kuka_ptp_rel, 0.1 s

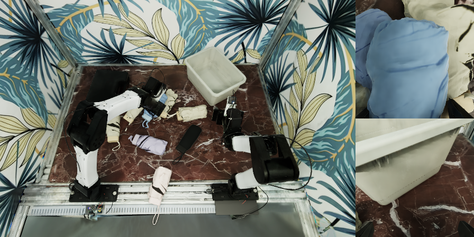R joints 5 86 21 40 12 4, 377 -301 77, 89 -11 -44, -12 -99 2, 94. L joints -33 119 86 -34 -6 2, 416 58 46, 38 -13 -92, -54 -84 -10, 77. Camera -98 -43 881, 47 -2 -88, -1 -100 1

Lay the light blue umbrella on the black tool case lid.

L: PTP_REL {A1 -0.10, A2 -0.13, A3 -0.18, A4 0.14, A5 -0.17, A6 0.11}
L: GRIP(76.1)
